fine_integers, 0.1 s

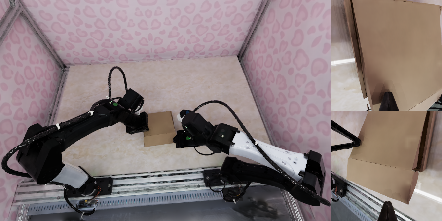R 144 -83 138, 27 56 -78, 19 -83 -53, 0. L 219 39 106, 3 -46 -89, 8 -89 46, 0. Camera -128 -24 857, 50 -3 -86, -7 -100 0
14367,-8332,13760,-25173,-1318,-4266,0,21940,3930,10578,26645,1185,69,0

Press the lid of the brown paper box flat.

15083,-7151,14398,-24892,-1050,-4798,0,21717,4152,10971,26567,1177,246,0
